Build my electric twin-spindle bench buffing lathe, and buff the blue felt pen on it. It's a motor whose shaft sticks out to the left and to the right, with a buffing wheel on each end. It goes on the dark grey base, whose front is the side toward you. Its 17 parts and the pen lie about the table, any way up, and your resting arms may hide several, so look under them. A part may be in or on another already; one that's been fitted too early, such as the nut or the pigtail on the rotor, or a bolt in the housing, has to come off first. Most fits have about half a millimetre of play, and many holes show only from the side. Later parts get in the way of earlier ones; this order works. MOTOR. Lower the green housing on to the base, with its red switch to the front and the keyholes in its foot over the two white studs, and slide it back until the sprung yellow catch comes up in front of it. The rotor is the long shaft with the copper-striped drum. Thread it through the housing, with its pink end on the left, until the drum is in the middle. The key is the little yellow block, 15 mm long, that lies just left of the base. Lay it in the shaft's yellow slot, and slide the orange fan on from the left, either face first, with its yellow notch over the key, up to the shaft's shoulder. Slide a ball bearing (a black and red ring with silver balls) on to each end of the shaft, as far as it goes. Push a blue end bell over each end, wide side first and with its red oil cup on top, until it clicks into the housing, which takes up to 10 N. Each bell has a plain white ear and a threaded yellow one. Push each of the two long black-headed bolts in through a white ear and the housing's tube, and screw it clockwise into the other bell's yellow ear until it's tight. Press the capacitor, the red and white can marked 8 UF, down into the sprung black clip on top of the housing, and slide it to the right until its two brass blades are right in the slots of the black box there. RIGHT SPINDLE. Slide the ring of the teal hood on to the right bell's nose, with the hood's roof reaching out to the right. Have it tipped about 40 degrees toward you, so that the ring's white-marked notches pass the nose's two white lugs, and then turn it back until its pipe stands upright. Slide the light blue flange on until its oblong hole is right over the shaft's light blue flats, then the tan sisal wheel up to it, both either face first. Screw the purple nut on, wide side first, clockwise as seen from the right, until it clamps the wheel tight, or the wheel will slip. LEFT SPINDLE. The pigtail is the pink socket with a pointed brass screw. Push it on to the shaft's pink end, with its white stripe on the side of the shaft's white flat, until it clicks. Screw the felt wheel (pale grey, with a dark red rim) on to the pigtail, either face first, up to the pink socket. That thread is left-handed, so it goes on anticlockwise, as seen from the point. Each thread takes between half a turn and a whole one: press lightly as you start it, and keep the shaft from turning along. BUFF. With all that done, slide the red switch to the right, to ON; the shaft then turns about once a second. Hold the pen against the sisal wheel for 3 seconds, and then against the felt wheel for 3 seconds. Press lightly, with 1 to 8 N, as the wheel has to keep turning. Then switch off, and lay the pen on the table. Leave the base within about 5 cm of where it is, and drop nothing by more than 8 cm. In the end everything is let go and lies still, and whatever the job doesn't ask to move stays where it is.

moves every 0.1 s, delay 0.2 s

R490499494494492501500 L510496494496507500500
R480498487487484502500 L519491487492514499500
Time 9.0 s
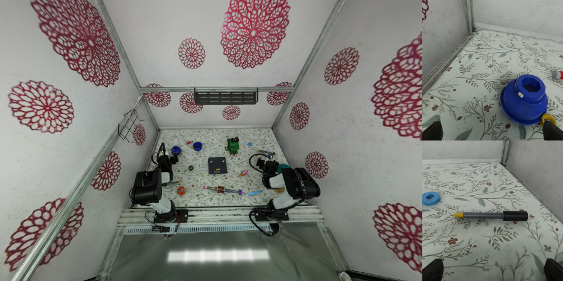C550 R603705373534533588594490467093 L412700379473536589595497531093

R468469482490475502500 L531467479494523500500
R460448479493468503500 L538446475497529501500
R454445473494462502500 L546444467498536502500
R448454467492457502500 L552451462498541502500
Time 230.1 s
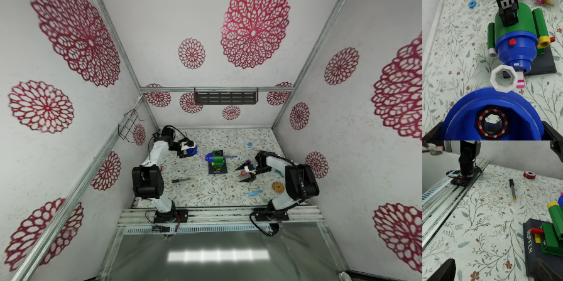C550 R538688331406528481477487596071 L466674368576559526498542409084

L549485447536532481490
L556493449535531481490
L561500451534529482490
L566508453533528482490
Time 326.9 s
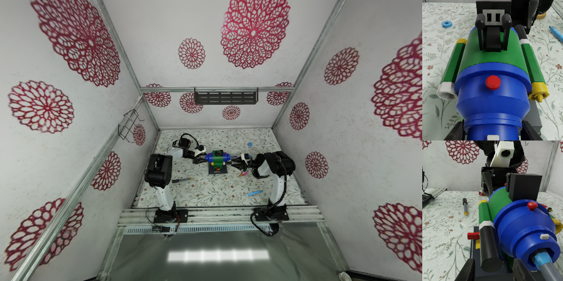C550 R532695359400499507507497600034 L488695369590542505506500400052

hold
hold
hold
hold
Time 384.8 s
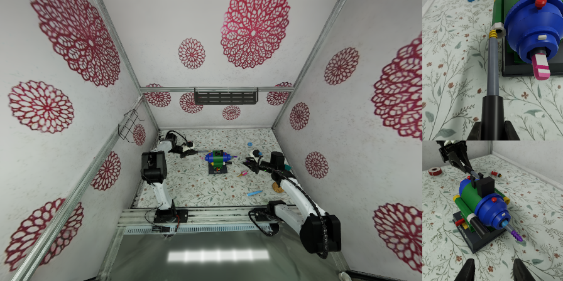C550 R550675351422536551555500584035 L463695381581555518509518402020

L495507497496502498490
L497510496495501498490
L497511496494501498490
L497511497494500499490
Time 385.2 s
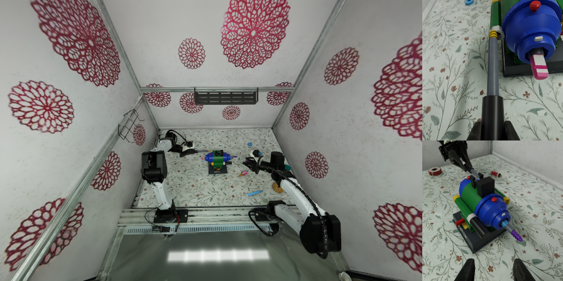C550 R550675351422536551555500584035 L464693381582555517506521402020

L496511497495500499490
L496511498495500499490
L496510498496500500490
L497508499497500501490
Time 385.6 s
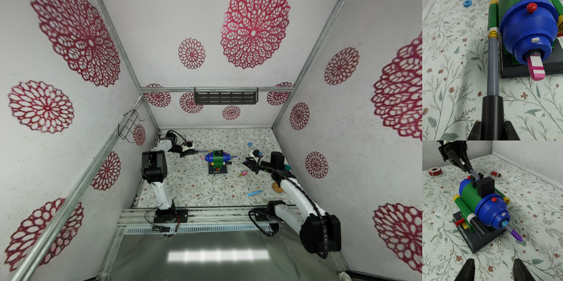C550 R550675351422536551555500584035 L463694380583554515506519402020

L499503499
hold
hold
hold
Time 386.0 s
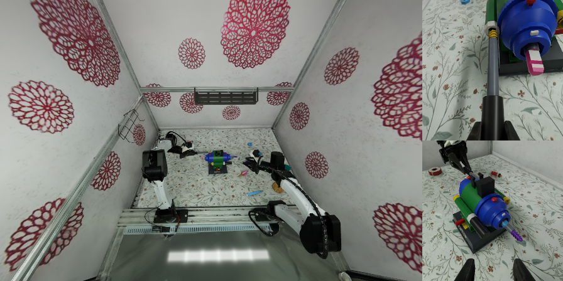C550 R550675351422536551555500584035 L463696380583554514505517402020

L504500501
L508501502500500500490
L511501502
L512501502
L513501501
L513501500
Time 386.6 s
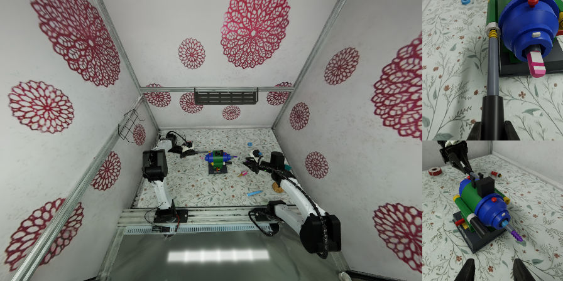C550 R550675351422536551555500584035 L464696380583554514505517402020

L511501499
L510500499
L509499499
L507498499
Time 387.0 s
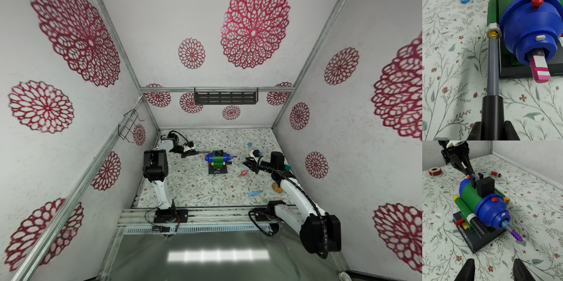C550 R550675351422536551555500584035 L466697380583555513506515401020

L505498499
L504498499
L503498499
L502497499
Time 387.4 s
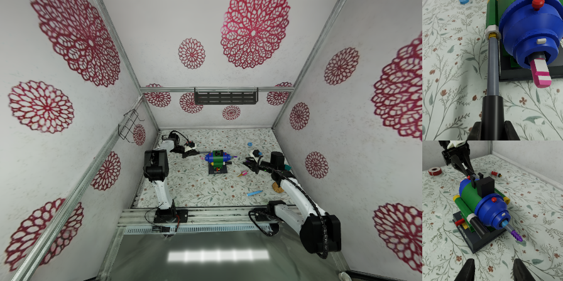C550 R550675351422536551555500584035 L467697380583554513506515401020

L501497499
L500497499
L499498500
L499498500
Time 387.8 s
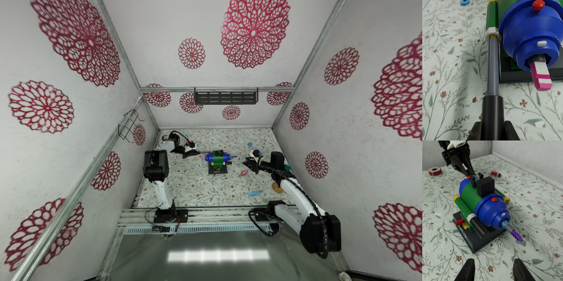C550 R550675351422536551555500584035 L468697380583554514506516401020

L500498500
L500498500
L500498500
hold
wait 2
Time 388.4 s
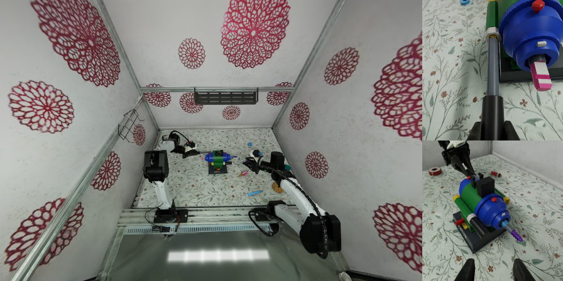C550 R550675351422536551555500584035 L468697380583554514506517402020

L502498500
L504498501
L507498500
L509498500
L507498501
L505499500
L503500500
L503500500
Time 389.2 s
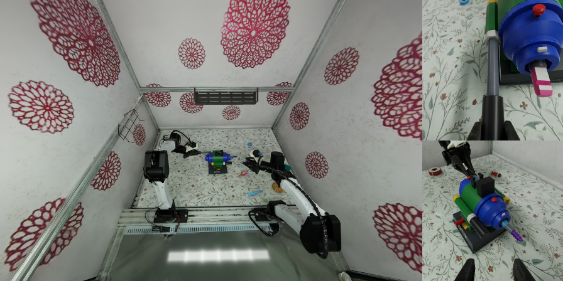C550 R550675351422536551555500584035 L469696380582555514506516402020

L503500500
L502500500
L502499500
L502499500
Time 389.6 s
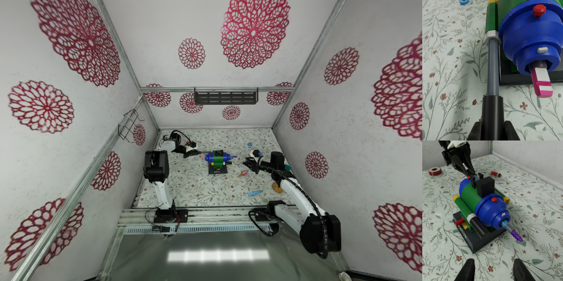C550 R550675351422536551555500584035 L469696380582555514506516401020

hold
hold
hold
hold
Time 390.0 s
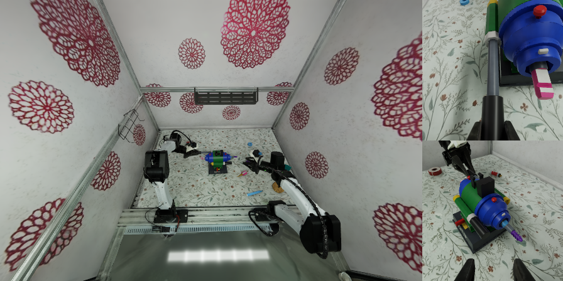C550 R550675351422536551555500584035 L470696380582555514506517402020

L505499501
L509500501499499500490
L512499501
L513499500500500500490
L508499501
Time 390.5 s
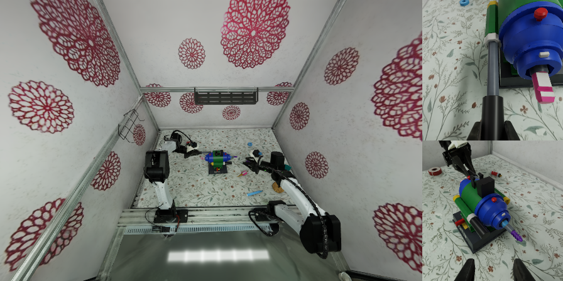C550 R550675351422536551555500584035 L472697380583555514506516401020

L504499501
hold
hold
hold
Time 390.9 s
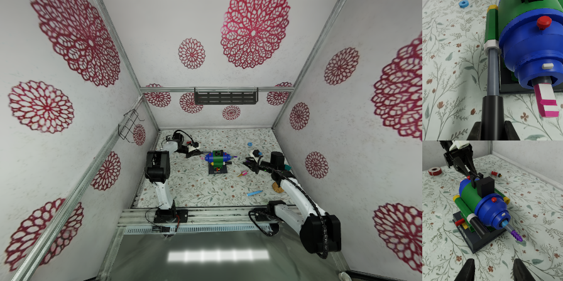C550 R550675351422536551555500584035 L474696380583555514506515401020

L501499500501500501515
L501499500501500501515
L501499500501500501513
L499503500
L497507501
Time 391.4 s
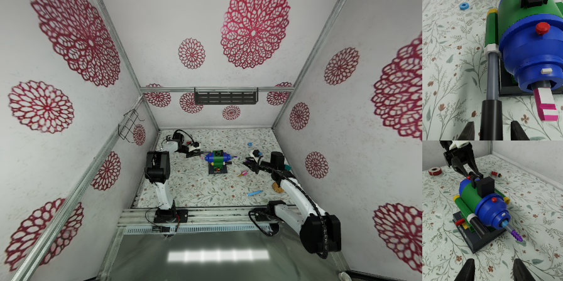C550 R550675351422536551555500584035 L475695380583554514505518402034

L497507500
L497507499
L498507498498501501500
L492503498497500500500
L486500498496498499500
L484496500493495497500
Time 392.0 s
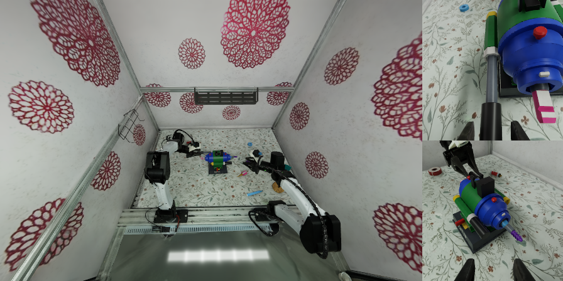C550 R550675351422536551555500584035 L475695380583554514505517402034

L485492502491493495500
L491492503485489491500
L496492504481486487500
L498493503476482484500
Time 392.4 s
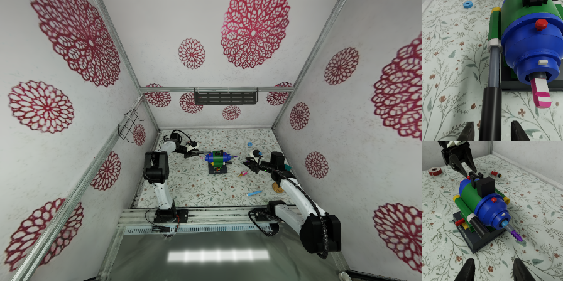C550 R550675351422536551555500584035 L470694380584552515512510401034

L497496502473479481500
L497494503471479480500
L497490506471479479500
L497488508471481478500
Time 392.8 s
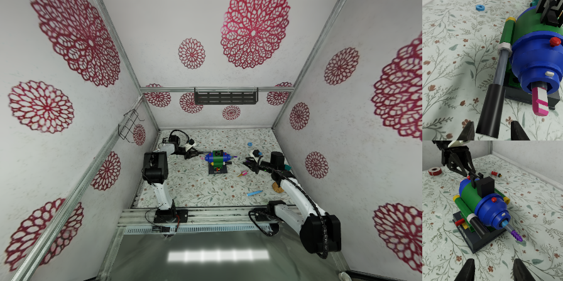C550 R550675351422536551555500584035 L470696379588544519530479407034

L497489507470482477500
L497489507470485477500
L497488507469486477500
L497488507469489477500
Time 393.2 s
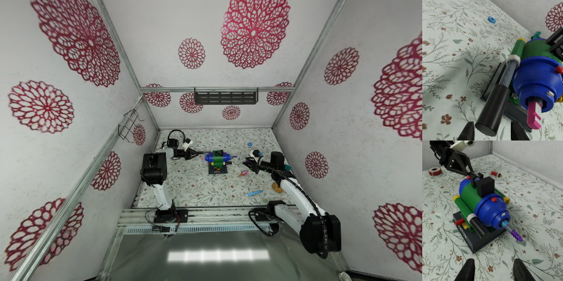C550 R550675351422536551555500584035 L470696379592532524539443427034

L496490506468491477500
L496492506467493478500
L495496505465495479500
L496501504463497480500
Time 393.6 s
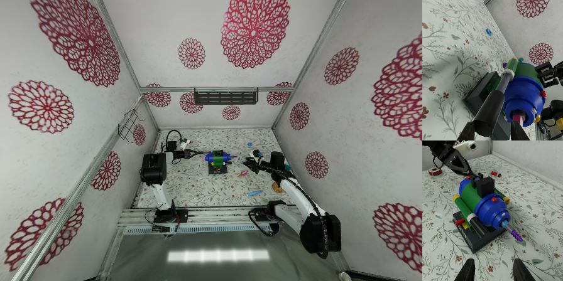C550 R550675351422536551555500584035 L469693379595519526529416455034

L496505503462499481500
L496505503461500482500
L496504503461502483500
L496503504462503485500
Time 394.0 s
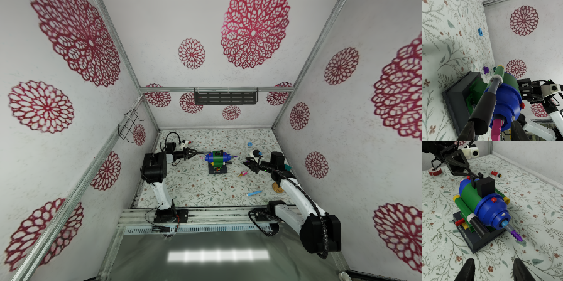C550 R550675351422536551555500584035 L469693379597509523512401490034

L496503504464504487500
L496506504473503490500
L495508505482502493500
L495507506491500496500
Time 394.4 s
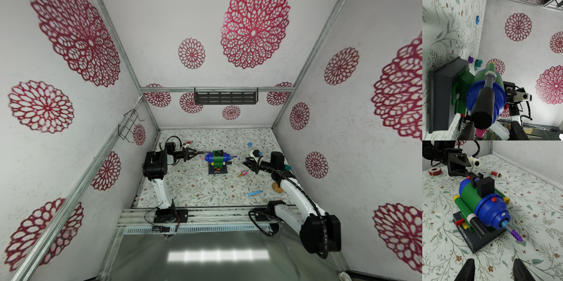C550 R550675351422536551555500584035 L468693379599502517498404526034

L496505505496499498500
L497504504
L497505503
L497508504
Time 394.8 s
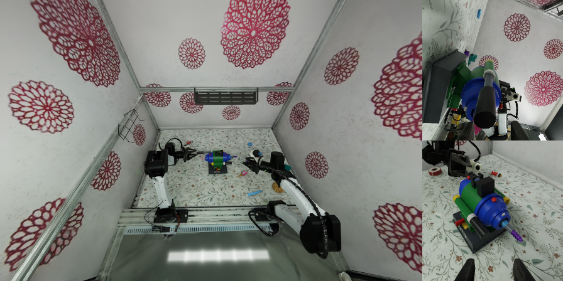C550 R550675351422536551555500584035 L468693379599500515495406533034

L497509504
L497508504
L498504503
L499502502
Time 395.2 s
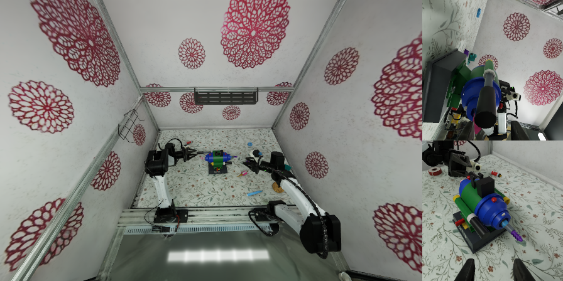C550 R550675351422536551555500584035 L468695379599500515494406534034

L499501502
L499502502
L499502502
L500502502
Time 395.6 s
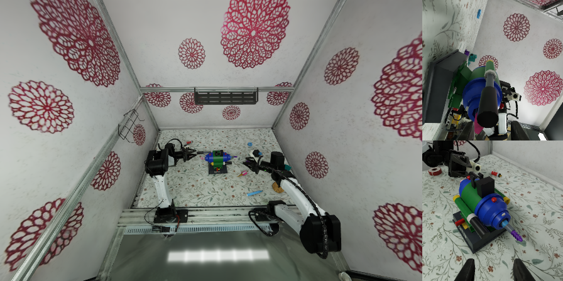C550 R550675351422536551555500584035 L467695379599500516494406533034

L500501502
hold
hold
hold
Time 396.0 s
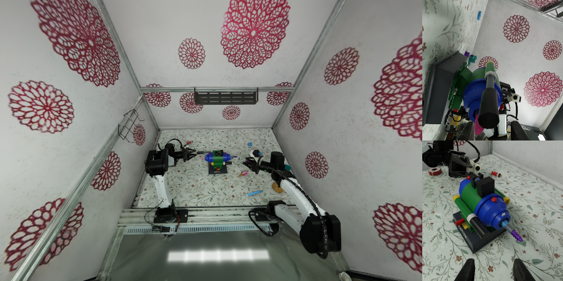C550 R550675351422536551555500584035 L467695380599500517494406534034

hold
L506500500499501499500
L512500500499502499500
L516501500500503499500
L518500499501504499500
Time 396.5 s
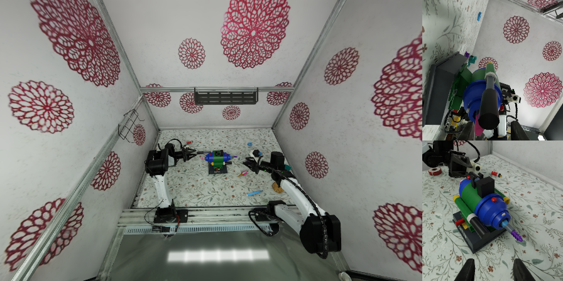C550 R550675351422536551555500584035 L467696380598500517494406535034

L514497499502503500500
L507494500502502500500
L503493502
L502493502
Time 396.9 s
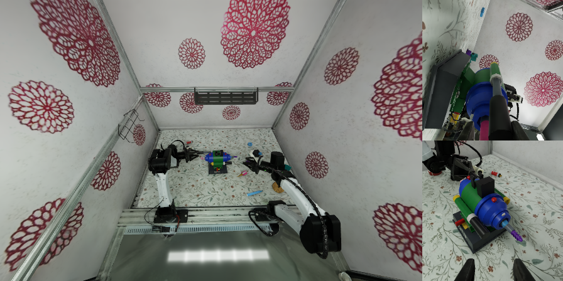C550 R550675351422536551555500584035 L472697380599499514494407536034

L502493502
L502493502
L502493502
L502493502
L501494501
L501495501
L500496500
L500496500
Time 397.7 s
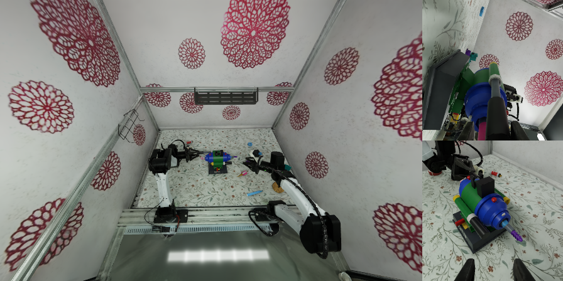C550 R550675351422536551555500584035 L472697380599499514495407536034

L500496500
L500496500
L500497500
hold
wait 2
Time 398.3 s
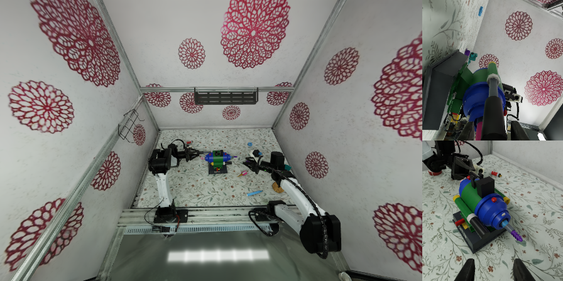C550 R550675351422536551555500584035 L472696380599499514495406535034

hold
L500500500501500500495
L500500500501500500495
L500500500500500500490
L500501500500500500490
L500501500500500500490
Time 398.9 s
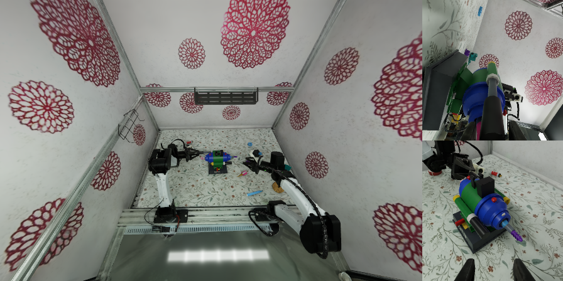C550 R550675351422536551555500584035 L472696380599499514495406534026

L500501500500500500490
L500501500500500500490
L500501500500500500495
L500501500500500500495
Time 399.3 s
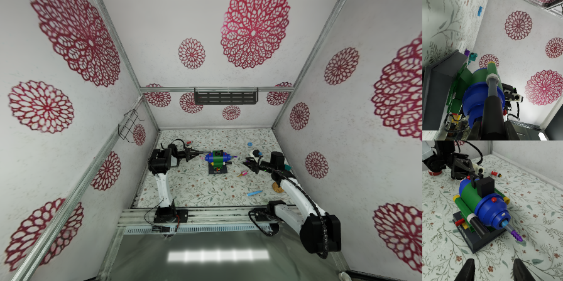C550 R550675351422536551555500584035 L472696380599499514495406534021

L500501500500500500495
L500501500500500500505
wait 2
L504499500521500502500
L508497500543501505500
L510497500562502507500
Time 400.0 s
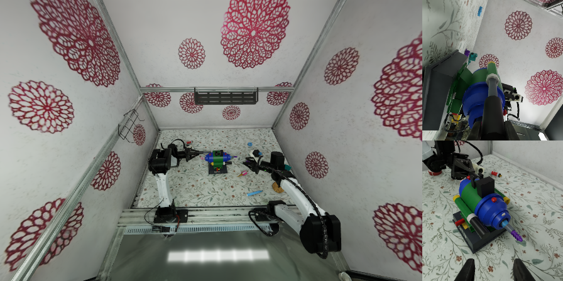C550 R550675351422536551555500584035 L472696380599499514495405532021

L511498500573502508500
L510500500578502508500
L511501500580502508500
L513502500582502508500
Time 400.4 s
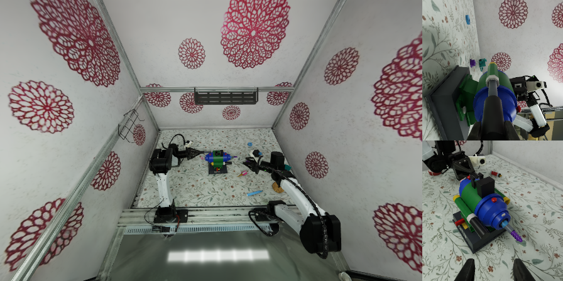C550 R550675351422536551555500584035 L474694380599499512502404473021

L515503500583502508500
L517503500583503507500
L519502501584503507500
L521502501584503507500
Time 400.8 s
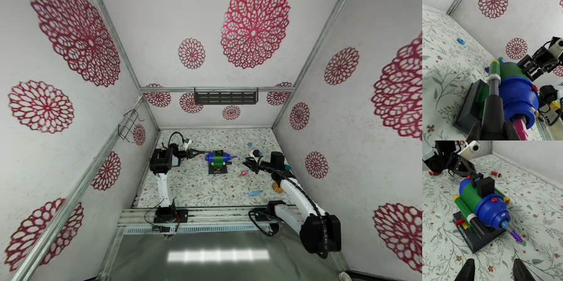C550 R550675351422536551555500584035 L475694380599499510508448415021

L524502500584502506500
L526501500584502505500
L527501500583503505500
L528500500584503505500
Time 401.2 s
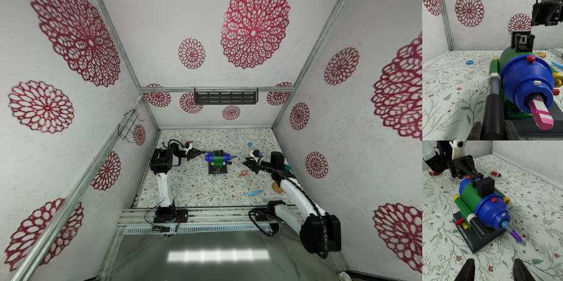C550 R550675351422536551555500584035 L476695381600499509508522403021

L526500499583503504500
L526501499582502504500
L524501498582502504500
L518501498582502504500
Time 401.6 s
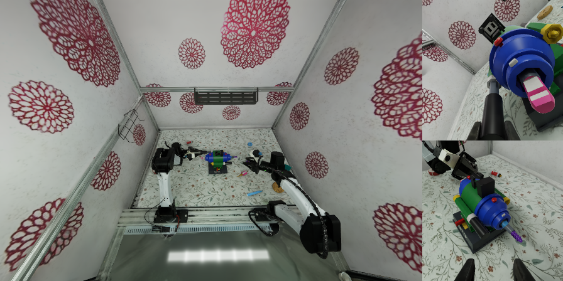C550 R550675351422536551555500584035 L480695381600500507504585447021

L511501498581502504500
L508501498557502503500
L506502497534502501500
L504502497516502501500
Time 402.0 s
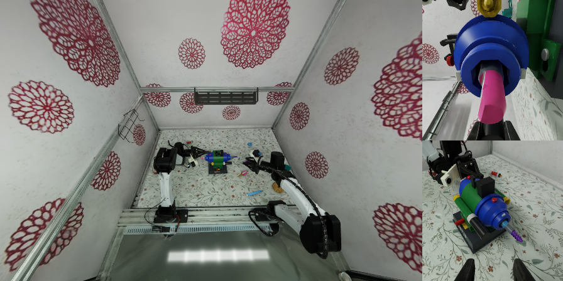C550 R550675351422536551555500584035 L484694382600500507499598521021

L504502497507502500500
L504502497503502500500
L504502497
L503502498
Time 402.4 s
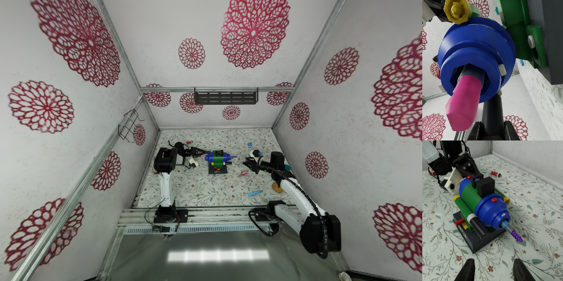C550 R550675351422536551555500584035 L484694382600499507498594534021

L503502498
L502502498
L502502498
L501502498
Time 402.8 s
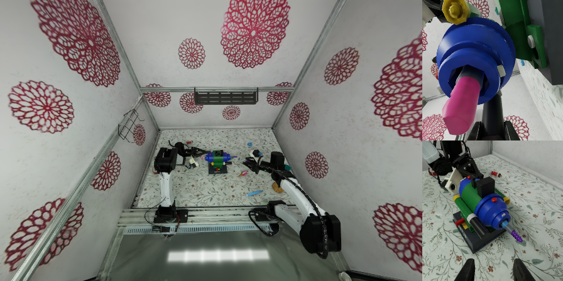C550 R550675351422536551555500584035 L485694382600499506498594535021

L500502497
L500502497
L500502498
L500502498
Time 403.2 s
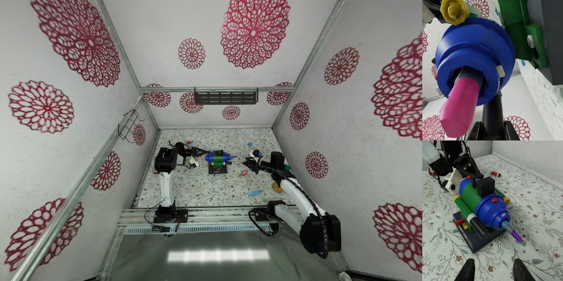C550 R550675351422536551555500584035 L485694382600499506498594535021

L500502498
L500502498
L500502498
L500502498
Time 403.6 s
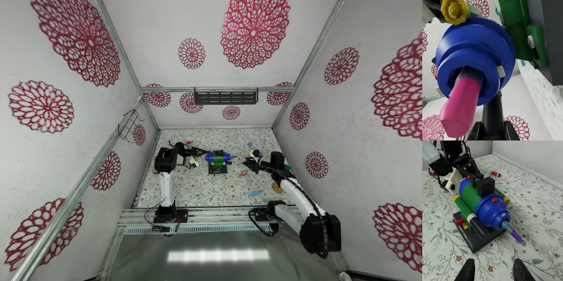C550 R550675351422536551555500584035 L485694382600499506499594535021

L500502498499501500515
L500501498499501500515
L500501500499500500510
L496501506499496500500
L494501508499494500500
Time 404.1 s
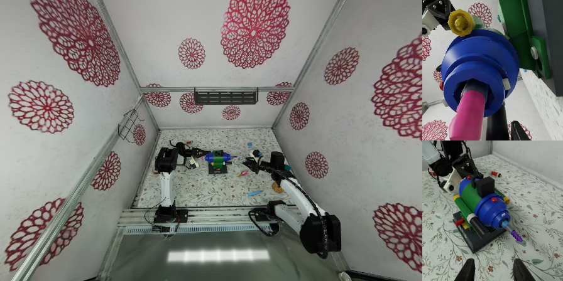C550 R550675351422536551555500584035 L487694379600499500501594535034

L495501508499494500500
L495501508499495500500
L497501506499496500500
L496501503477497500500
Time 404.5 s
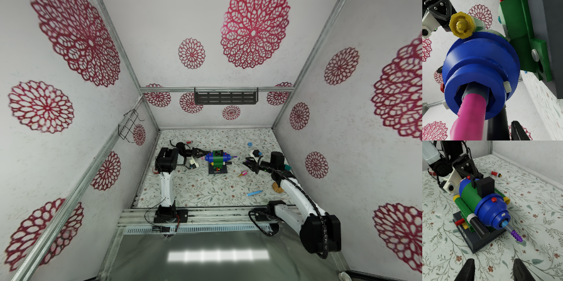C550 R550675351422536551555500584035 L486694380600499502500594535034

L494502501455499499500
L493501500437499498500
L492500499428499497500
L494500497423500497500
